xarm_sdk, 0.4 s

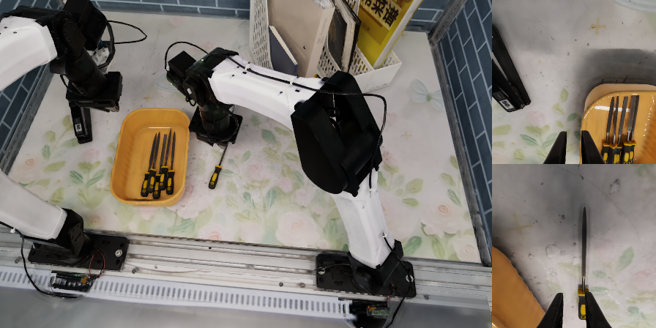R 265 33 61, 2 4 -100, -19 -98 -4, 22. L 305 279 118, 12 1 -99, 9 -100 0, 17. Camera -96 -63 710, 43 3 -90, 9 -100 0
right.set_servo_cartesian([265.0, 33.0, 60.7, -177.7, -0.9, -11.1])
right.set_gripper_position(199)
left.set_servo_cartesian([304.5, 279.3, 117.9, -179.9, -6.7, 5.4])
left.set_gripper_position(152)

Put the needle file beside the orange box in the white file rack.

right.set_servo_cartesian([258.2, 23.8, 53.9, -180.7, 0.6, -11.6])
right.set_gripper_position(212)
left.set_servo_cartesian([304.3, 279.5, 117.9, -179.9, -6.7, 5.4])
left.set_gripper_position(151)
